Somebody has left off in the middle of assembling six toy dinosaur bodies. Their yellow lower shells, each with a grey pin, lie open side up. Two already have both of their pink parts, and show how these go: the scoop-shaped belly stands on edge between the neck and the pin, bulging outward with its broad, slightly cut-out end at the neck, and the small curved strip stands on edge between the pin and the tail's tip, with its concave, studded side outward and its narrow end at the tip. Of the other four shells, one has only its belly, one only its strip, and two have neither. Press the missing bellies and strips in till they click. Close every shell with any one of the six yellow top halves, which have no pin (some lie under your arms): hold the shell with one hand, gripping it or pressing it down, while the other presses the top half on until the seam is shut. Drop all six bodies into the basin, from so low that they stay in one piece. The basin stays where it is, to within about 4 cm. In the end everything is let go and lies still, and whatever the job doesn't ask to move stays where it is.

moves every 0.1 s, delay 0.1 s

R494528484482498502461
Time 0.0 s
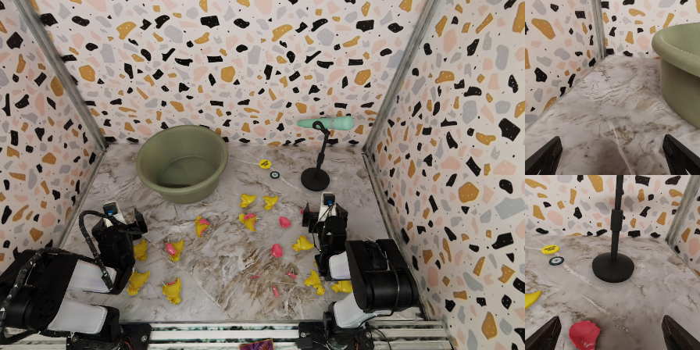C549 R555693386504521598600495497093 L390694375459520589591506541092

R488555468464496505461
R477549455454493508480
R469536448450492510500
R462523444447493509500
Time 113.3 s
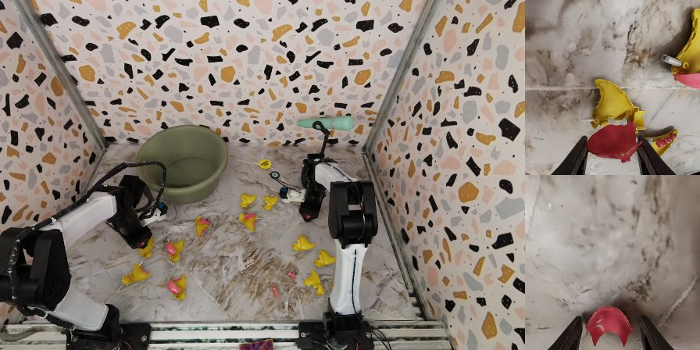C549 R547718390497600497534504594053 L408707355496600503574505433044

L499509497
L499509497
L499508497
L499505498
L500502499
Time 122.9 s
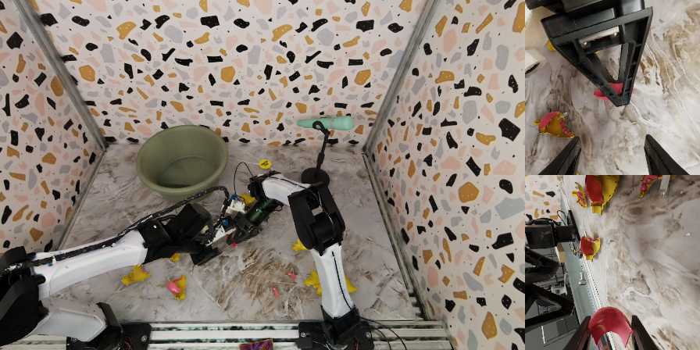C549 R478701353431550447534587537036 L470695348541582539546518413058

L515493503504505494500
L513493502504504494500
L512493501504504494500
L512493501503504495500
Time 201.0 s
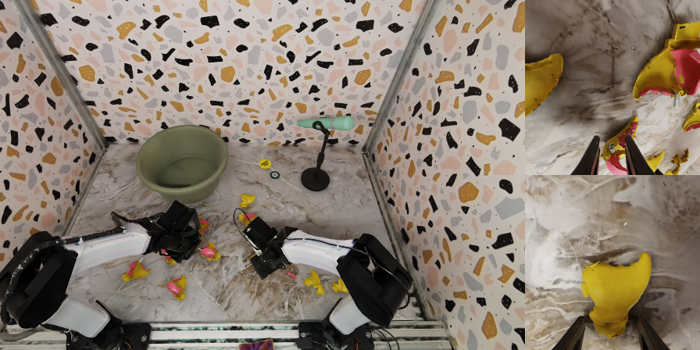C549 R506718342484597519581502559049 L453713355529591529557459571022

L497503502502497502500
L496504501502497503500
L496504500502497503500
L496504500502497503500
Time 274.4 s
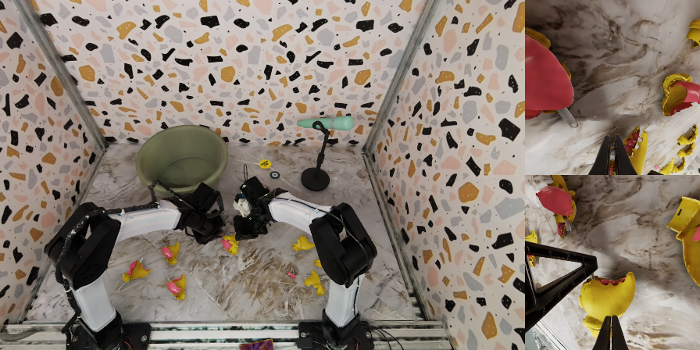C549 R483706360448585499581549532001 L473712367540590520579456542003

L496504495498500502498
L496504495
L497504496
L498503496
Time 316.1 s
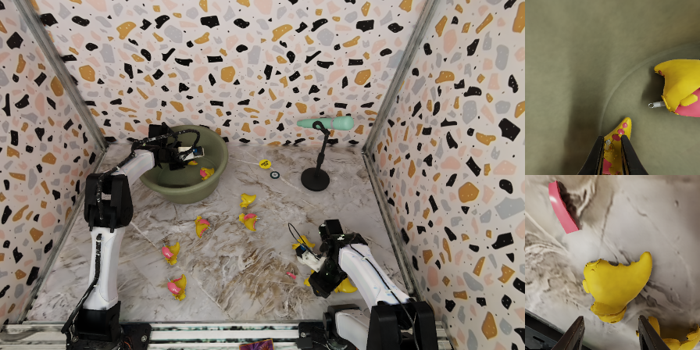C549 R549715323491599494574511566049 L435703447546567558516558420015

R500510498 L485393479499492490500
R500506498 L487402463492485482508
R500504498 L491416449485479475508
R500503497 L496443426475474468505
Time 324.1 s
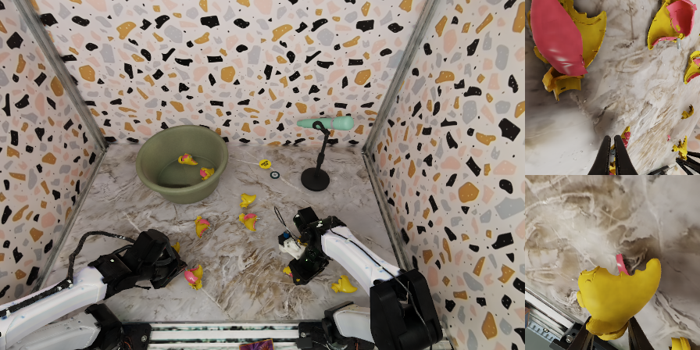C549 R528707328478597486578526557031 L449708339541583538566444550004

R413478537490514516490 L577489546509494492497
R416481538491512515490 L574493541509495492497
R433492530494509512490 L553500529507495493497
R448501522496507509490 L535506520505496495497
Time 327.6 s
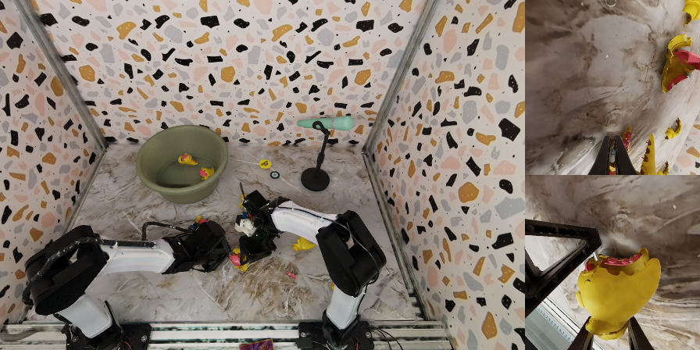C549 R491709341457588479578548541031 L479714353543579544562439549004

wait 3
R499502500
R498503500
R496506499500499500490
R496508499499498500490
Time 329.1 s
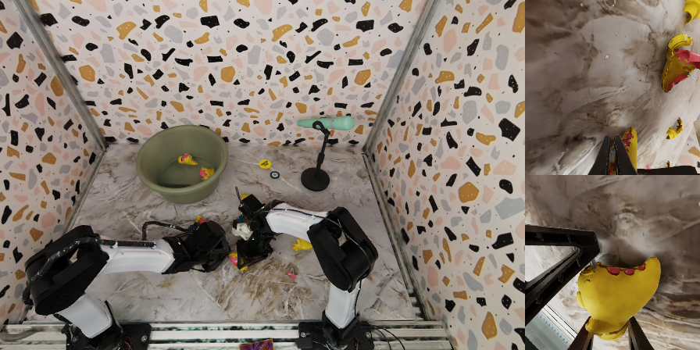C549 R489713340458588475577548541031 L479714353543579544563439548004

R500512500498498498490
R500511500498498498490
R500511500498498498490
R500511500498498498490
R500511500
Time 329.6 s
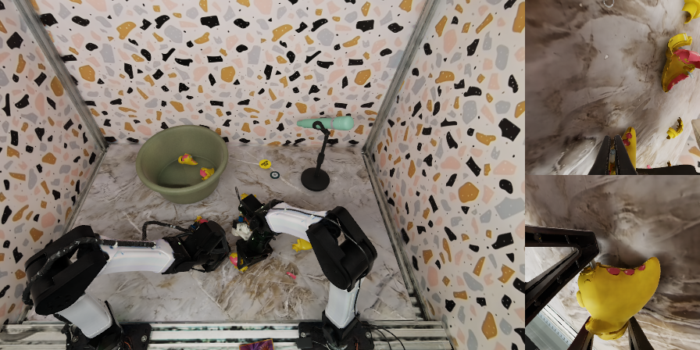C549 R489713339459588475578548541031 L479714353543579544563439547004

R500511500
R500511500
R500511500
R500511500
R500511500
R500511500
R500511500499499499514
R500511500499499499511
R500511500499499499510
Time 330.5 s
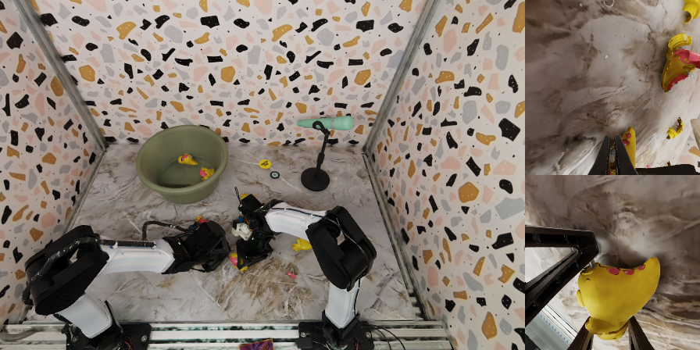C549 R489714340459588474578548541036 L479714353543579544563439548004

R501507499
R501502499
hold
R506497495499498499500
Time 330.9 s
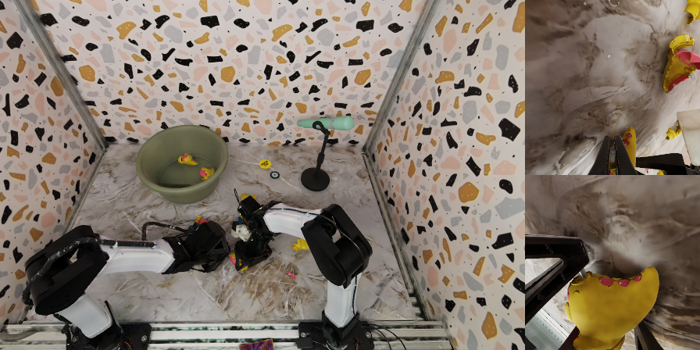C549 R488716340460588474578548541041 L479714353543579544562439549004

R511493491498497498500
R521485487498496497500 L497499497499501502498
R530476484498496497500 L494499495498501504498
R544467486499498498500 L492491495498502505498
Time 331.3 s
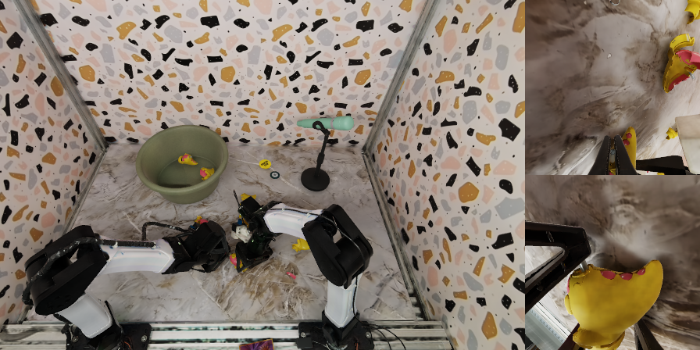C549 R490715338461588471576548544041 L479714353543579543563439549004

R555462493500501500500 L491483495498502507498
R553468498501503500508 L491465500500504507498
R545476498500503499508 L493448507504506507498
R527487494499500498505 L497423521509508505498
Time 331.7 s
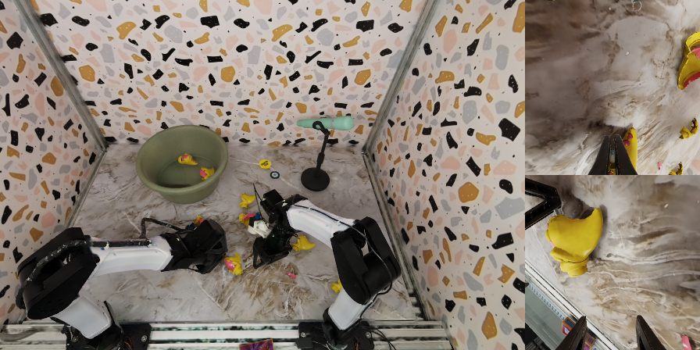C549 R504705338459587474576549542047 L474713349535586537570450551003

R516493493 L500404534514509503498
R510496494 L497398543516510504498
R508496496 L492401544517512507498
R507496497 L485408547518514512498
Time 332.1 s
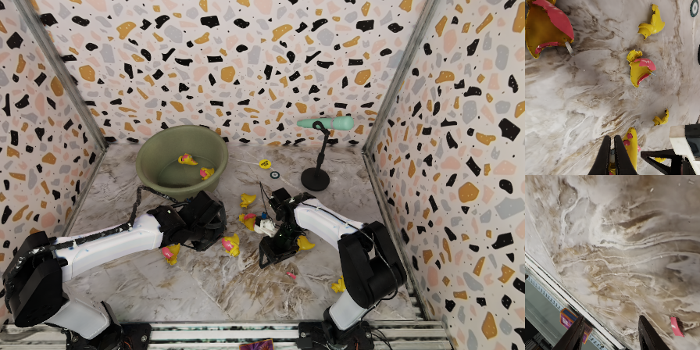C549 R507703337459587473576549543049 L474688358534585541577450541003

R507496498 L483414550519515515498
R506497499 L478424559520517520498
R505497499 L474431566522518523498
R502499500 L467442575524519526498
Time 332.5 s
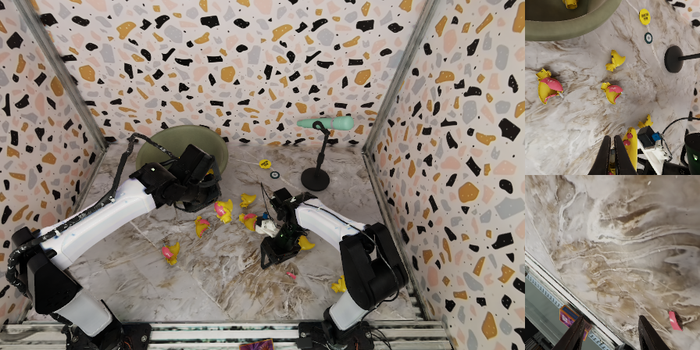C549 R509702336460588473577548542049 L470663374529583548587456522003

L462451581526519528498
L456468583524519531498
L452480583523520533498
L448492580521520535498
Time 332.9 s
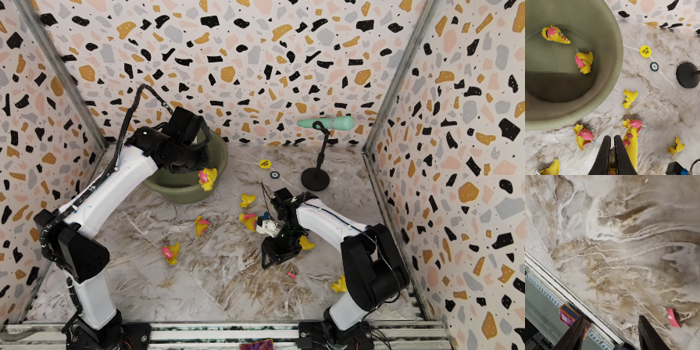C549 R509702336461588473577548542049 L458654397517581557598480500003

L446498578519520536498
L444499577519519536498
L444497579519519535498
L443496579519516533498
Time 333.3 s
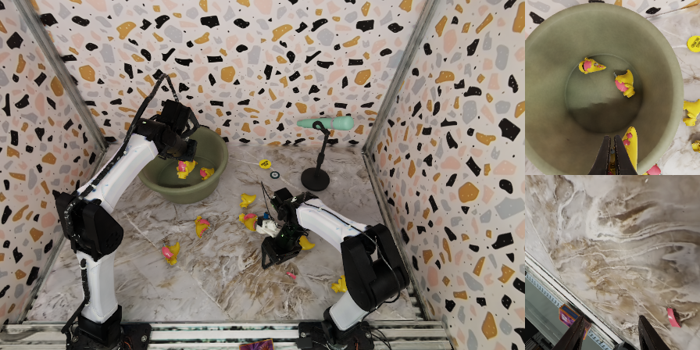C549 R509702336461588473577548542049 L440666416500582557597514479003

L444493581520514530498
L453503574520511524498
L462514566519508518498
L476528553517504511498
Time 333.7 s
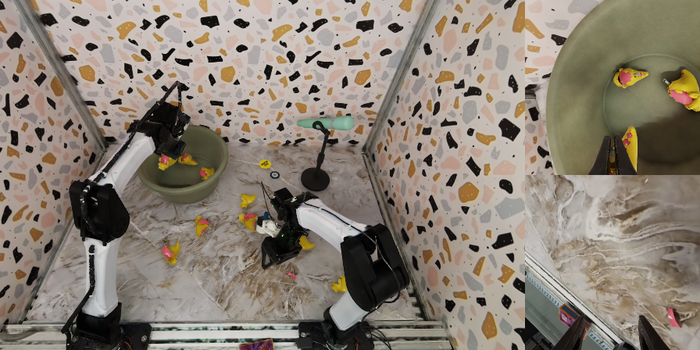C549 R509702336461588473577548542049 L423678433488579560585540466003

L485541545515502506498
L491539539514500503498
L492529538515499501498
L493510537516498500498
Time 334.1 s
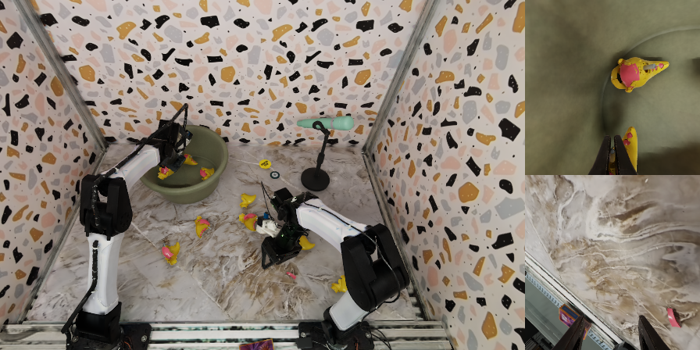C549 R509702336461588473577548542049 L418698438485580558580545460003

L493498534517497500498
L494489530516497499498
L493491525514497499498
L493492522512497500498
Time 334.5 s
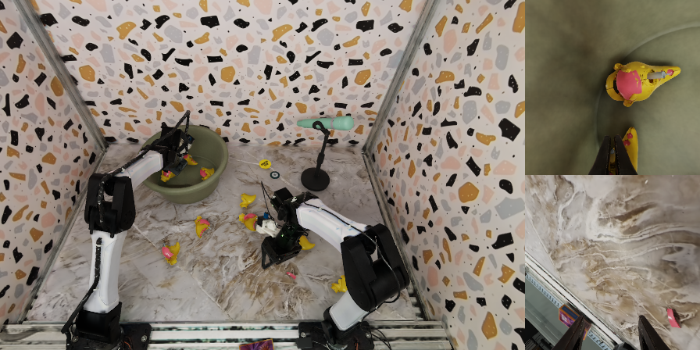C549 R509702336460588473577548543049 L418706442484578561580547461003

L493492520511497500498
L493492518510497500498
L493492517509497500498
L493492517509497500498
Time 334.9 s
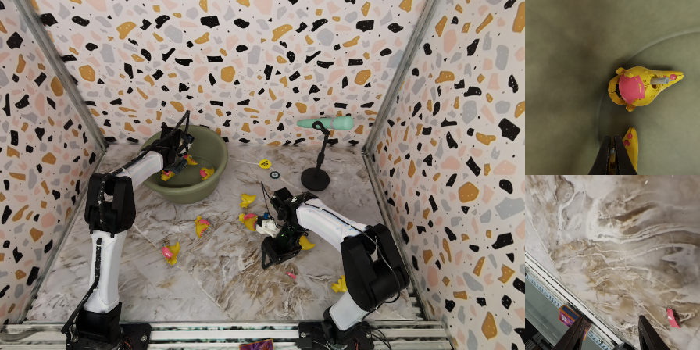C549 R509702336460588473577548543049 L418706443484576563580547462003

L493492516509498500498
L494492513508498500498
L496492510506499500498
L499492506504499500498
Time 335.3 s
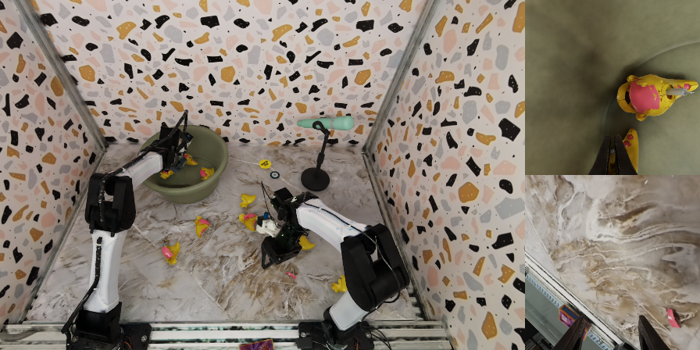C549 R509702336460588473577548542049 L416706446483573566580549466003

L501493504
L503493503
L503493502
L503493502
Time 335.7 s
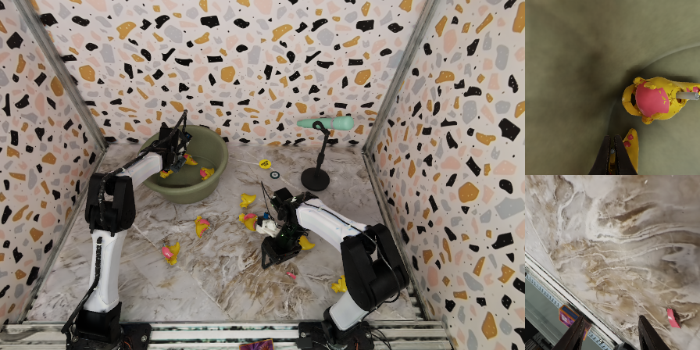C549 R509702336460588473577548542049 L415706447482572567580550467003

L503493502
L503494502
L503493502
L503494502
L502494502
L501494502
L501494502
L501494502
L501495501
L500497500
L500498500
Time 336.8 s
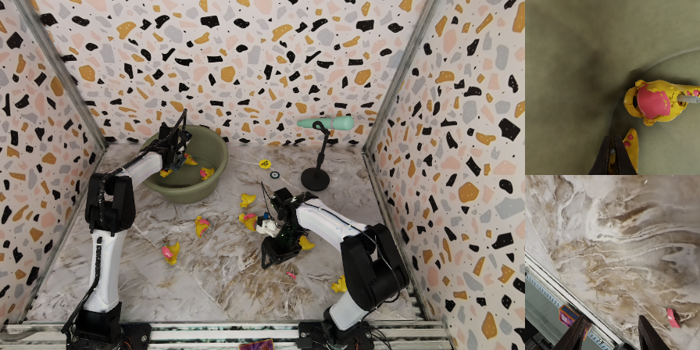C549 R509702336460588473577548542049 L416705447482572568580550468003

L500498500
L501498500
L501498500
hold
L500498500
hold
L500498500
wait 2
L500498500500500500514
L500498500500500500512
L500498500500500500509
hold
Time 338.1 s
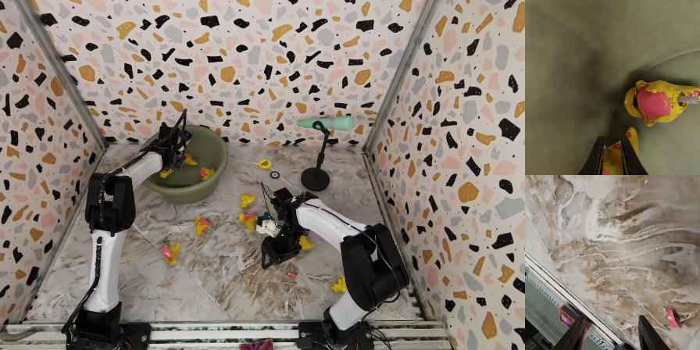C549 R509702336460588473577548542049 L416705447482571568580550468015

hold
hold
L500497495498500499500
L501494490496500499500
L505481487497499495500
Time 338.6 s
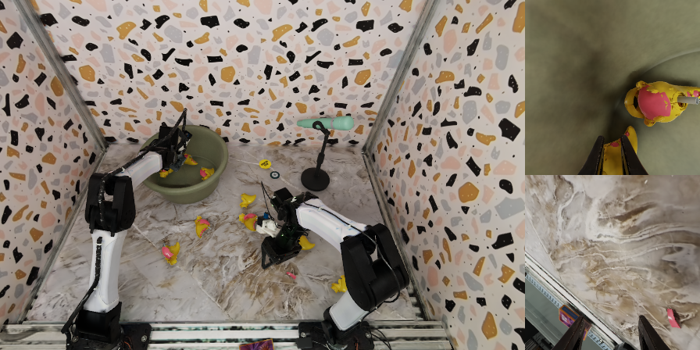C549 R509702336460588473577548542049 L415705447482572567580550468015

L510467486498498491500
L517462488500494479500
L524464490500491469500
L529483488495487458522
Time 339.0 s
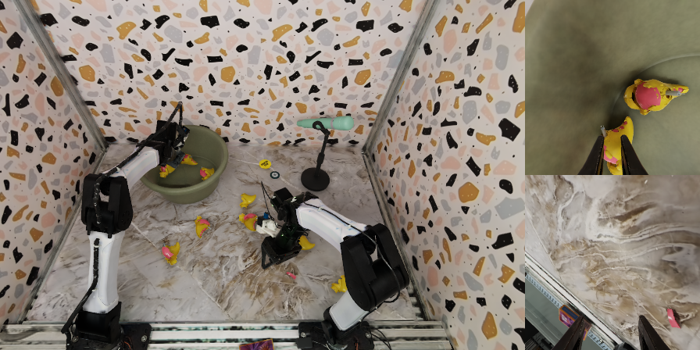C549 R509702336460588473577548542049 L418697445487574566586541470015

L532501485490484450522
L534513483484481446511
L531517483480479444500
L529515488478478445500
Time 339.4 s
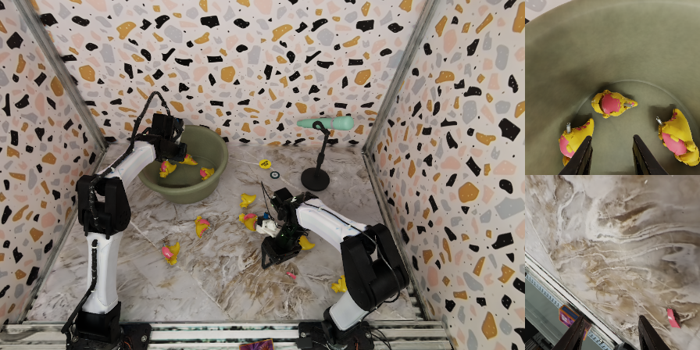C549 R509702336460588473577548542049 L427692442511577562599499483036

L529519491476479445500
L527529493475482452500
L525537493474485457500
L521543493478490469500
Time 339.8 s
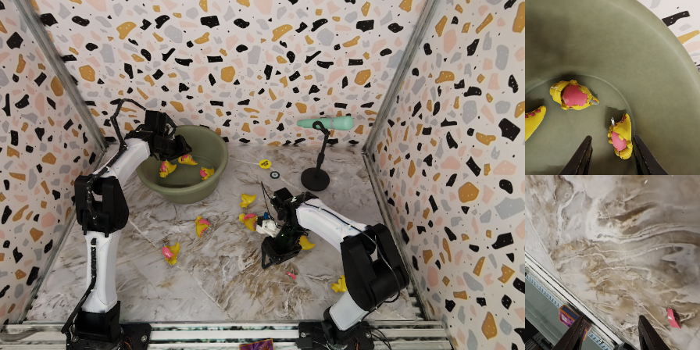C549 R509702336460588473577548542049 L434690442537574556587452507036

L518542493482493478500
L514537494487497487500
L511537493490499492500
L508536492491501495500
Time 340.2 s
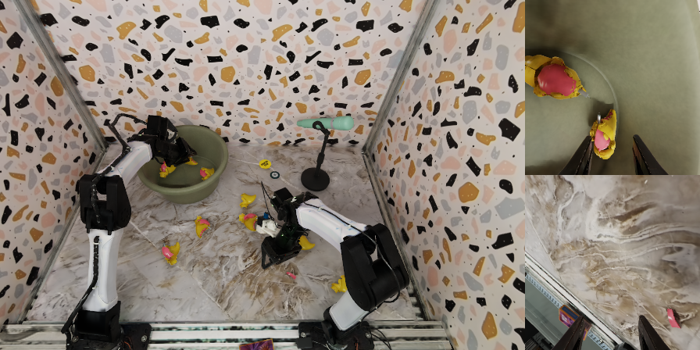C549 R509702336460588473577548542049 L438695441547572550575437520036

L506535492492501496500
L505532492493501497500
L505532492493502497500
L504530492493502498500
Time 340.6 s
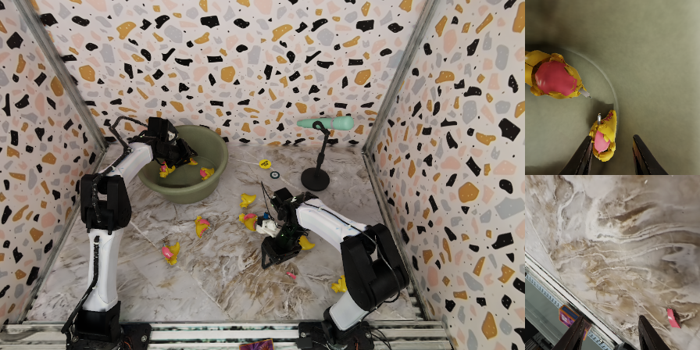C549 R509702336460588473577548542049 L439696441548572550574436522036

L504527493493502498500
L504526493494502498500
L502521494495501499500
L501510496497501499500
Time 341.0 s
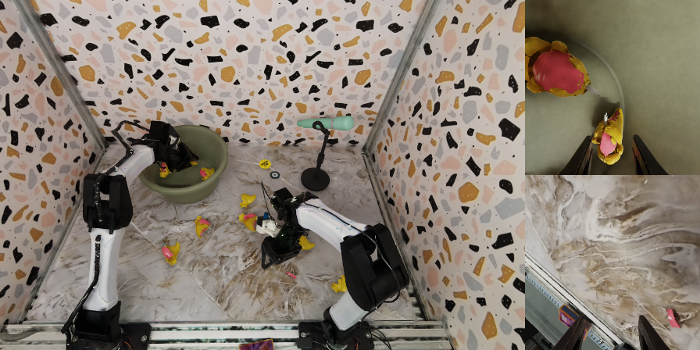C549 R509702336460588473577548542049 L440702440549574546573436524036

hold
L501495501
L500495502
L500496502
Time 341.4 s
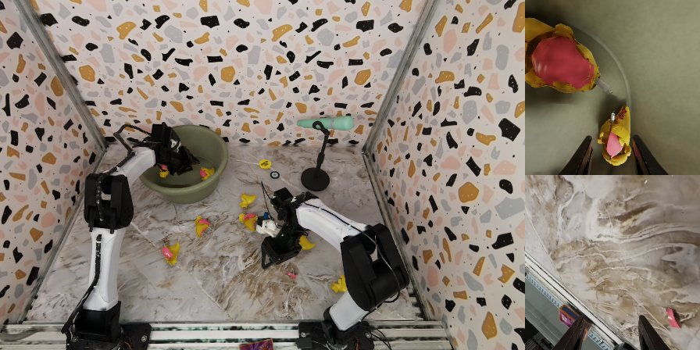C549 R509702336460588473577548542049 L440705439550574544573436525036

L500496502
L500496501
L500497501
L499498501
L499498500
hold
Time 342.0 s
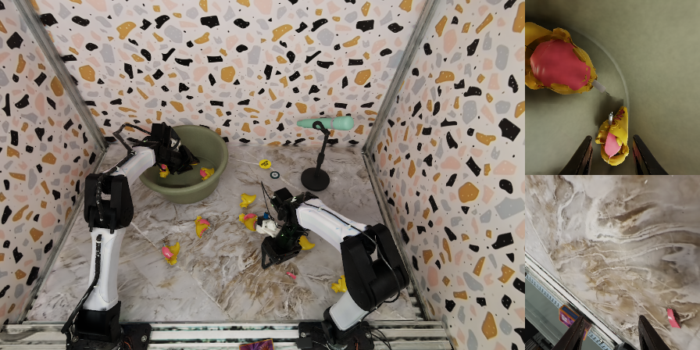C549 R509702336460588473577548542049 L440704439551574545573436524036

hold
hold
L502501502500500498487
L504502505501499495487
